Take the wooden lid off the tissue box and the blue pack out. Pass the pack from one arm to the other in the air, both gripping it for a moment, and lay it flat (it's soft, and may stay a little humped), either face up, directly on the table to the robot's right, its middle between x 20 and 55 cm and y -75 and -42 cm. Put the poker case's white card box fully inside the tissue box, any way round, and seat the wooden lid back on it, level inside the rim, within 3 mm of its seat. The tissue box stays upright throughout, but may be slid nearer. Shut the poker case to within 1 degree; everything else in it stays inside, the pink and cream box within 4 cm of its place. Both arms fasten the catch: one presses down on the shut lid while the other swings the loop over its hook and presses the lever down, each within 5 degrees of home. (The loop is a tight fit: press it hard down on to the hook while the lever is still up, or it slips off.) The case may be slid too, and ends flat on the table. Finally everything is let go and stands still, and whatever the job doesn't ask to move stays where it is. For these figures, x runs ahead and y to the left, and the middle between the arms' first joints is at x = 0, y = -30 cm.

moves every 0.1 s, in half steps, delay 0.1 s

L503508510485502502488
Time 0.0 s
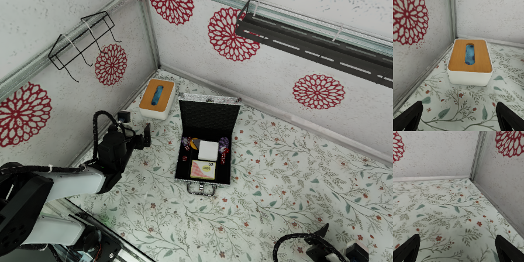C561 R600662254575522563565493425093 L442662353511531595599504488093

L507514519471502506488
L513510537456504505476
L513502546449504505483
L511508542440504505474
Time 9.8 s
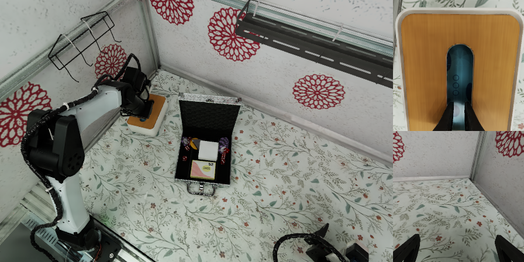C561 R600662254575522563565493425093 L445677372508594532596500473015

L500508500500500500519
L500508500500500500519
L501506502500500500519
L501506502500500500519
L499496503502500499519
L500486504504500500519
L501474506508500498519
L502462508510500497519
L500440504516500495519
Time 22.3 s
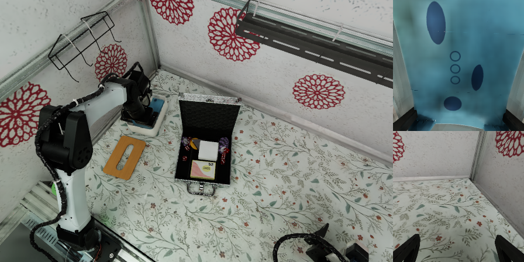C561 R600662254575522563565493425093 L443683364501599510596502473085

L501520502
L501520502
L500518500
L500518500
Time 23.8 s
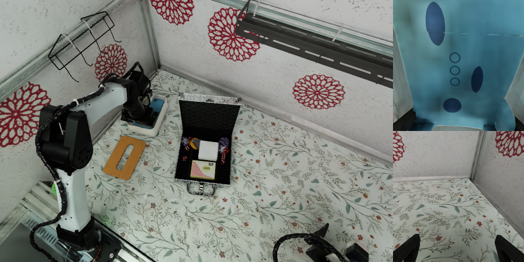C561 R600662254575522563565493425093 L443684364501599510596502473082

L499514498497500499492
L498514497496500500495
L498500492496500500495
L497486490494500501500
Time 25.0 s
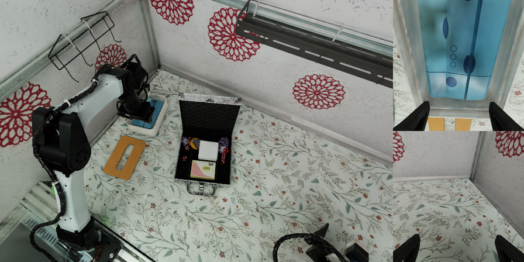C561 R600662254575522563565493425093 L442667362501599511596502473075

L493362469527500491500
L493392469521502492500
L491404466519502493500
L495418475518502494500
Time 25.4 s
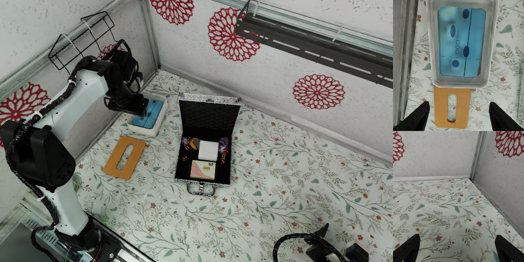C561 R600662254575522563565493425093 L441654359504598520596501473075

L499432482513502495500
L500448488511502496500
L501456490510502497500
L499456491510502497500
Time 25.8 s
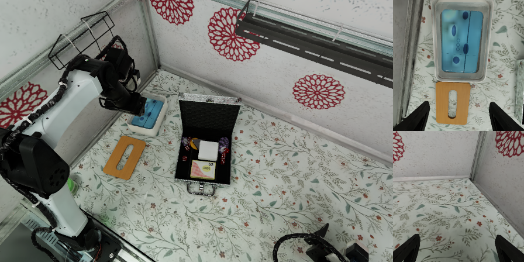C561 R600662254575522563565493425093 L441651358505597522596501473075

L499454491510502497500
L500456493510502497500
L501466495507500496500
L502480499
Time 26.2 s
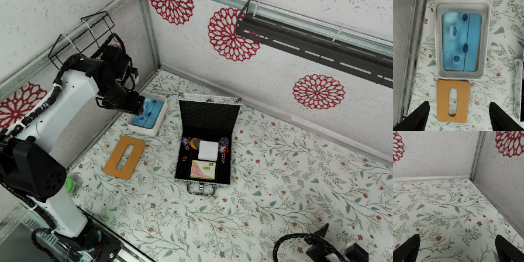C561 R600662254575522563565493425093 L440646357506596526596501474075

L504494502
L503498505
L504500507
L503502505
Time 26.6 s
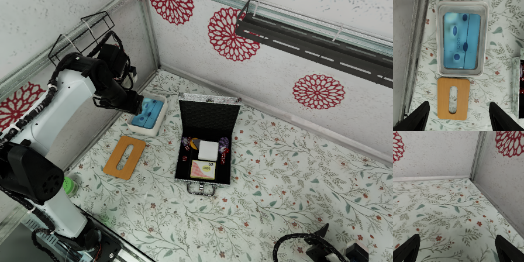C561 R600662254575522563565493425093 L440645357506596526596501474075

L502506503
L502506503
L502506503
L501506502
L501506502
L501508502
L502522508497500502514
L505534513495500503500
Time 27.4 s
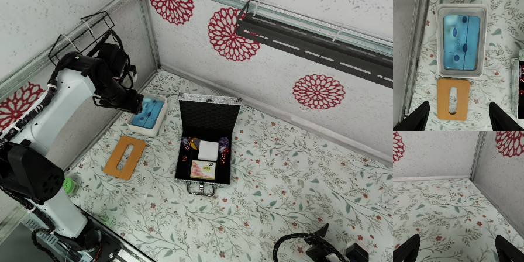C561 R600662254575522563565493425093 L440645357506596526596501474081

L508558521490500503500
L510572524489500504495
L506564522489500504495
L505556520490500503504
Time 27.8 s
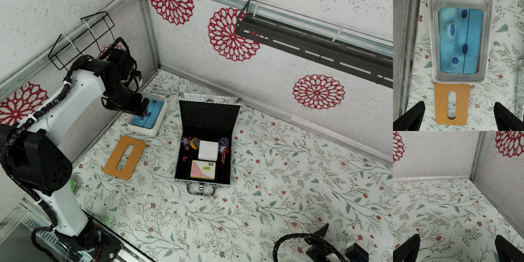C561 R600662254575522563565493425093 L442658360504598517596501473085

L504542519492500502506
L505536516
L503532512494500501500
L502530508
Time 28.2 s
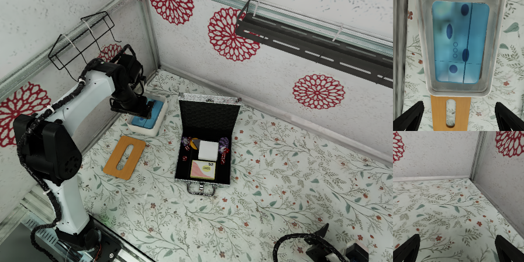C561 R600662254575522563565493425093 L443664363503599515596501473090

L500520504
L499518503497500502500
L499516503497500502500
L499520503495500503500
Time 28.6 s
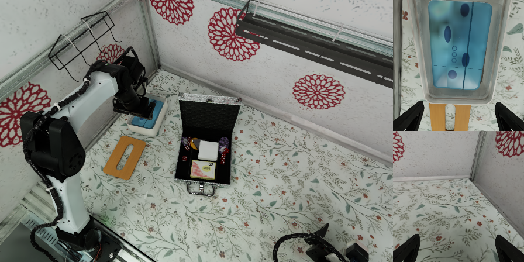C561 R600662254575522563565493425093 L443666363503599513596501473090

L499522503495500503500
L499520503495500503500
L500514500
L500508500
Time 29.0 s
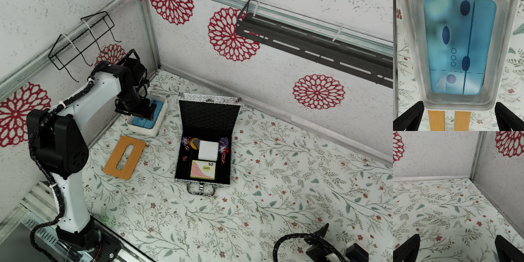C561 R600662254575522563565493425093 L443669364502599511596501473090

L499504498
hold
L497502499
L496502498
L496504498
L498502497
L498502497
L498502497
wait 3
L495514496
L492526495
L491540493
L490546494
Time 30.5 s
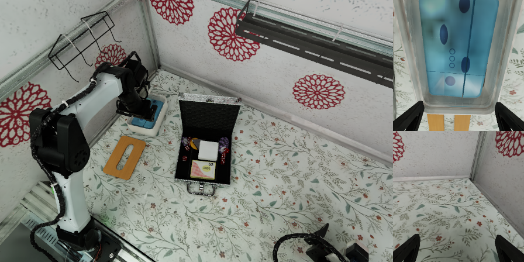C561 R600662254575522563565493425093 L443673363501600509596501472090

L492542502
L493538509
L496536509
L495536508
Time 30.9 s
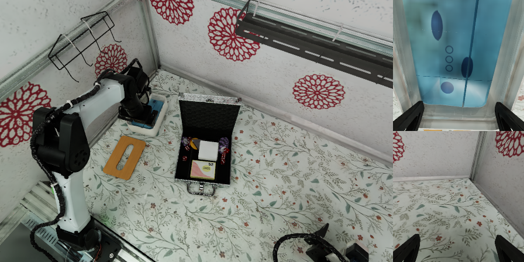C561 R600662254575522563565493425093 L443678362502600509596501473090

L494532506
L495528503
L494530501
L493534500
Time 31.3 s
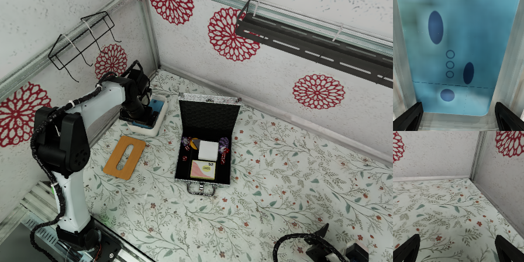C561 R600662254575522563565493425093 L443680363502599511596502473090

L492534498
L493532497
L492530495
L493530492
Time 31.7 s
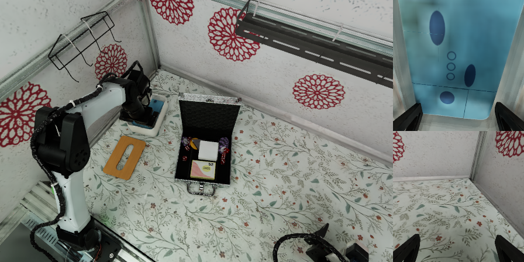C561 R600662254575522563565493425093 L443681364501599512596502473090

L493530492
L493534492496500500495
L495536491495500499495
L497534490493500500500
L498532489492500498500
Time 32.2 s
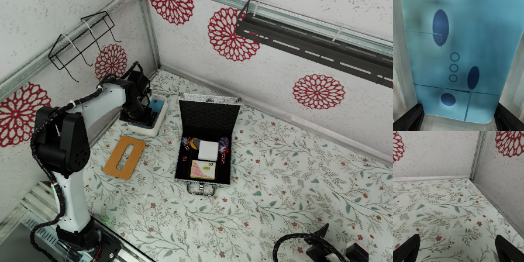C561 R600662254575522563565493425093 L442681364500599513596504473085

L498532489493500497500
L498532489492500498500
L498532489492500498500
L500530488492500498500
L500530488492500498500
L500532488492500498500
L500532488492500498500
L498530489492500498500
L500530488492500498500
L500532488492500498500
L500532488492500498500
L500532488492500498500
L500532488492500498500
L506526487492500498500
L512524486492500498500
L519520484492500498500
L520516483492500498500
L520516483493500497500
L520514486493500497500
L520516486492500495500
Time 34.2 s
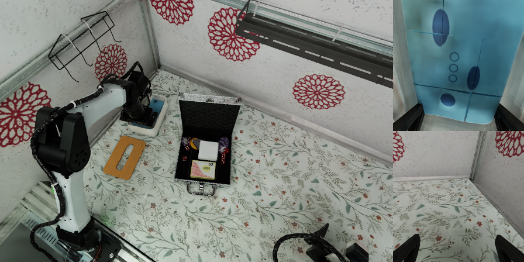C561 R600662254575522563565493425093 L442681364499599513596505473085

L520516486492500495500
L516508488492500495500
L513500487492500495500
L510492489492500495500
L506486490492500495500
L504476491494500494500
L502466492494500494500
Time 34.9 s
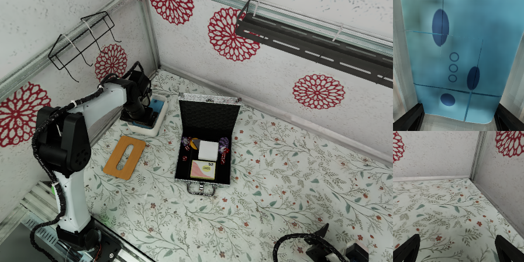C561 R600662254575522563565493425093 L442681364499599512596504473085

L499458494495500496507
L493448497498500497508
L491454501501500497505
L494460501
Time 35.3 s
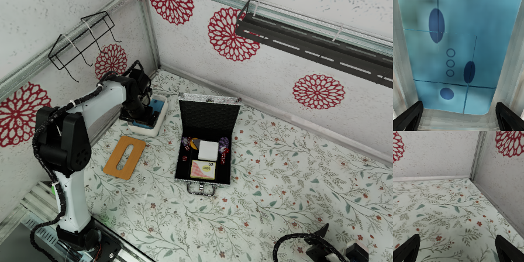C561 R600662254575522563565493425093 L443679362501600509596501473092

L493464504
L494464506
L492464507
L492464507
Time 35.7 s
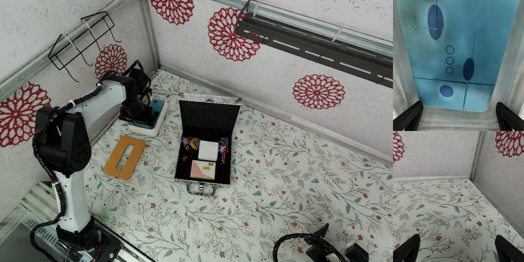C561 R600662254575522563565493425093 L443679362501600508596501473092

L493468509
L493472509507500500500
L495476508507500500500
L497478507505500501500
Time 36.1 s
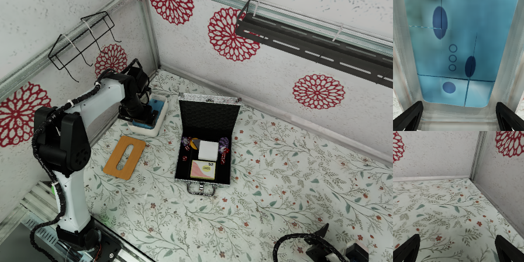C561 R600662254575522563565493425093 L443677362502600507596500473092

L499482505
L499488505
hold
hold
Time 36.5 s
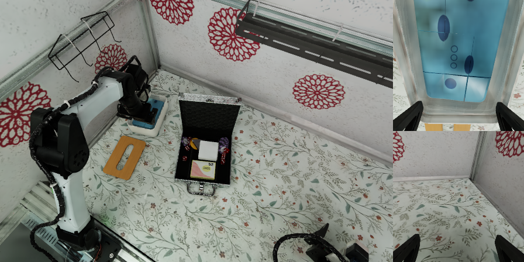C561 R600662254575522563565493425093 L443674363502600510596501473092

hold
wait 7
L505502516
L510500532
L516502551500498500500
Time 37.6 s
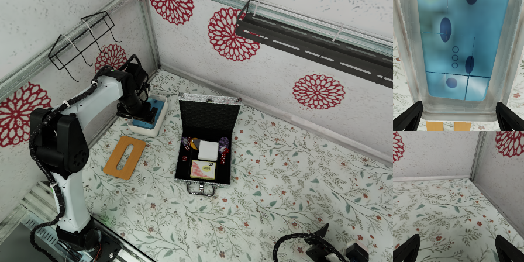C561 R600662254575522563565493425093 L444670367503599514596501473092

L516520554494496501500
L511544538488496503500
L507556524486498504500
L499564503486498504500
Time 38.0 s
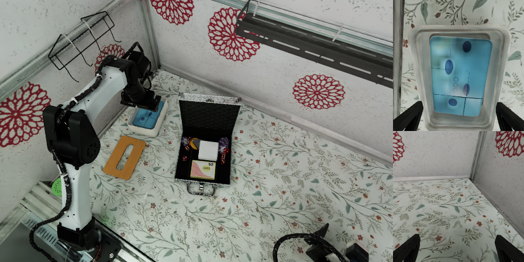C561 R600662254575522563565493425093 L447671376503599515596501473092

L497564495488498503500
L496564493491498501500
L496568493492498502500
L498564492492498502500
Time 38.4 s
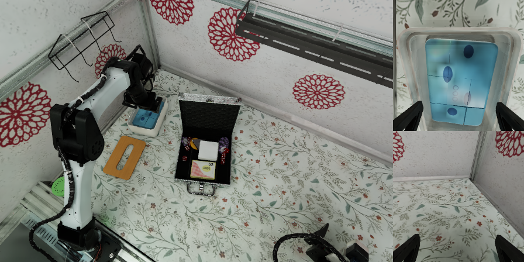C561 R600662254575522563565493425093 L446675375502599513596501473092

L500556496494498501500
L501556497494498501500
L501560495494498501500
L500558493492498502500
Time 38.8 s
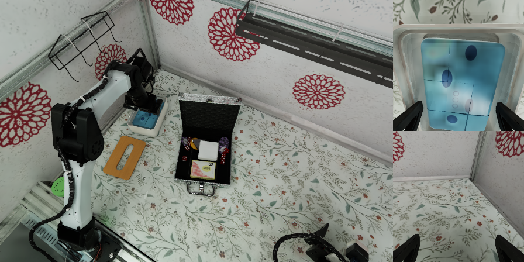C561 R600662254575522563565493425093 L446678376503599514596501473092

L499554491491498501500
L500548493491498501500
L499546491491498501500
L498546489491498501500
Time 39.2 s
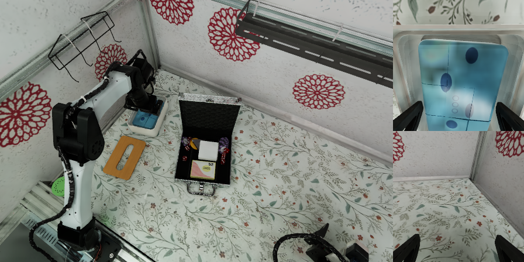C561 R600662254575522563565493425093 L446679376503599514596501473092

L499550491491498501493
L501552490491498501493
L499540491494498501495
L499534491494498501500
